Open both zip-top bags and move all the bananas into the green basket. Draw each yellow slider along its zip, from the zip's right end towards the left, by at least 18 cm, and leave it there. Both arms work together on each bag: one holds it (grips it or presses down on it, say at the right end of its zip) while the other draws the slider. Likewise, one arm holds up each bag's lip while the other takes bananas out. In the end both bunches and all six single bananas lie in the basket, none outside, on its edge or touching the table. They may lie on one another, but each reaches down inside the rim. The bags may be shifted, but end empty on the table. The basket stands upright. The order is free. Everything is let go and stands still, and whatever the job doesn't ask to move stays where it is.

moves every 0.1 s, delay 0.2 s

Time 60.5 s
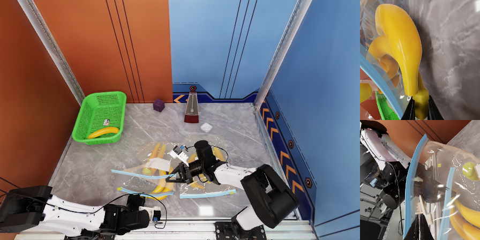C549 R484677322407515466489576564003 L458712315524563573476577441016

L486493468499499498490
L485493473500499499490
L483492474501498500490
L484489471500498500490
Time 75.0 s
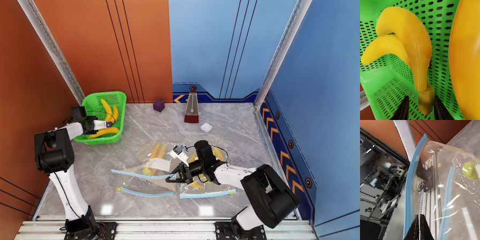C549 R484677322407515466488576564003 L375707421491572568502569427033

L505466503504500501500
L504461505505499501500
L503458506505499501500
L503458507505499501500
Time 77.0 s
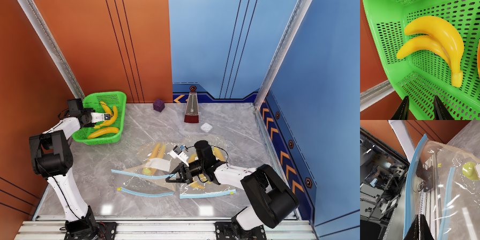C549 R484677322407515466488576564003 L376692423489568572502573432033

L500506500
L500505500
L500505500
L500505500
L500505500
L513498495498499499517
L525492490497497498517
L536486484495496496509
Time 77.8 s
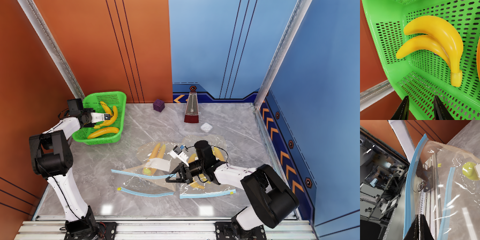C549 R484677322407515466488576564003 L377692423489569572502572431045

L528483484496496497500
L524476480498495497500
L523475478498494497500
L529477474497493496500
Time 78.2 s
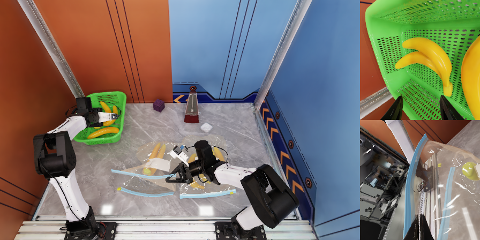C549 R484677322407515466488576564003 L388690421491571569504570429049

L523482479497494497500
L525483477497495497500
L524484474497494497500
L528482471497494497500
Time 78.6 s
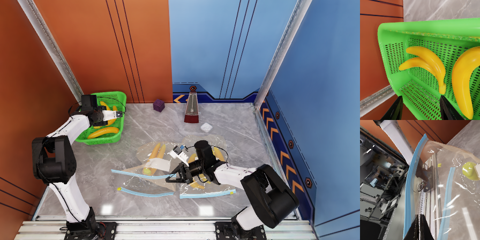C549 R484677322407515466488576564003 L398684417491573568509569428049

L522483476498495498500
L522482476499495497500
L521484473498494497500
L526484469498494497500
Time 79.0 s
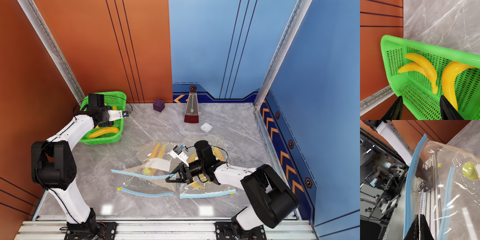C549 R484677322407515466488576564003 L408679411491574566513567427049

L521485475498495498500
L521485474499495498500
L520486472499494497500
L524483468499494497500
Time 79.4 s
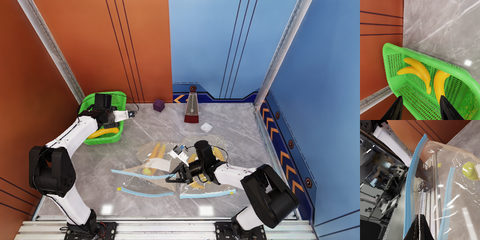C549 R484677322407515466488576564003 L417675405491575565516566426049

L518485474500496497500
L517485473500496497500
L517487471500495497500
L522487466499495498500
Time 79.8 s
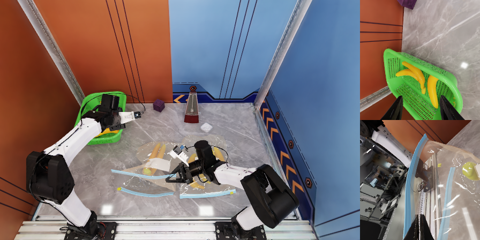C549 R484677322407515466488576564003 L426670399493575566519566427049

L518488472500496498500
L516487471501496497500
L514488469501495497500
L517487465501495497500
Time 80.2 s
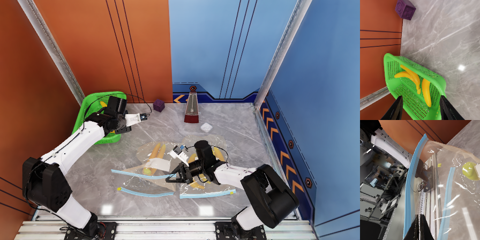C549 R484677322407515466488576564003 L436666391495575566522565427049

L514488472501497498500
L512489471501496497500
L512490469500496497500
L515489463501496496500
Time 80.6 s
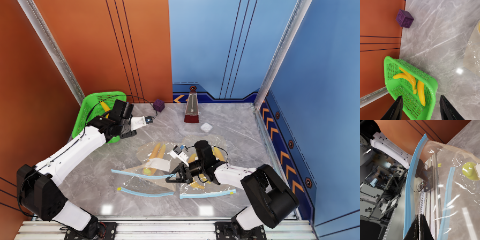C549 R484677322407515466488576564003 L444663383497574567525565428049

L511490470501497497500
L508491470501497497500
L508491468501496497500
L512491463501497496500
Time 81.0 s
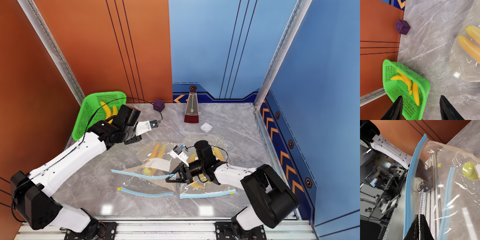C549 R484677322407515466488576564003 L450659375501574568526565429049

L509492469501498497500
L505492470501497496500
L504493467501497496500
L507493461501498496500
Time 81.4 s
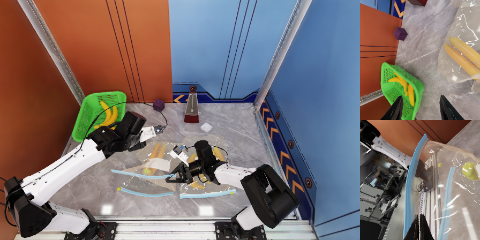C549 R484677322407515466488576564003 L457656365506573568528564429049

L504494469501498497500
L500494470501498497500
L499496467501498497500
L501496460501500497500
